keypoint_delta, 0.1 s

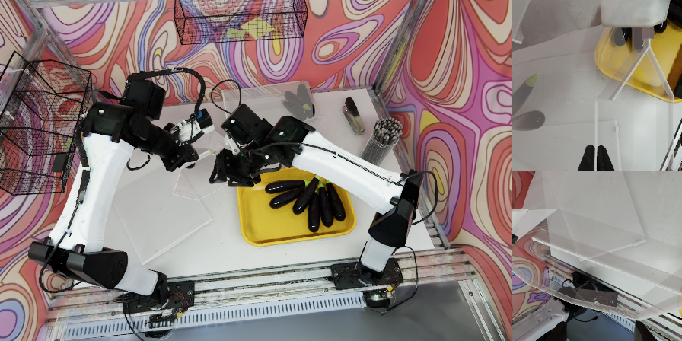R -99 602 322, -63 77 -3, 77 63 11, 49. L -171 574 378, 42 87 24, 51 -1 -86, 1. Camera 865, -2 86 50, 100 3 0

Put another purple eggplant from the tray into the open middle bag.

R534481478508511540523507530 L500500500498500504502500496
